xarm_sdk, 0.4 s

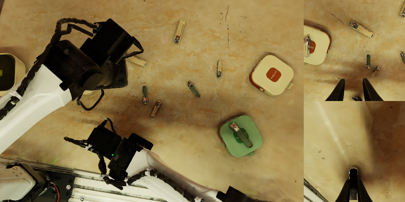R 119 43 15, -1 -1 -100, 94 -34 0, 11. L 311 125 149, 24 -7 -97, 22 -97 12, 28. Camera 150 0 767, 18 3 -98, 16 -99 0
right.set_servo_cartesian([119.3, 42.6, 15.2, -179.8, 0.6, 70.1])
right.set_gripper_position(103)
left.set_servo_cartesian([311.2, 125.1, 148.9, 172.9, -12.4, 14.4])
left.set_gripper_position(267)

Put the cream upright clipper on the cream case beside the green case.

right.set_servo_cartesian([133.0, 24.2, 72.0, -179.9, 0.4, 65.7])
right.set_gripper_position(0)
left.set_gripper_position(278)
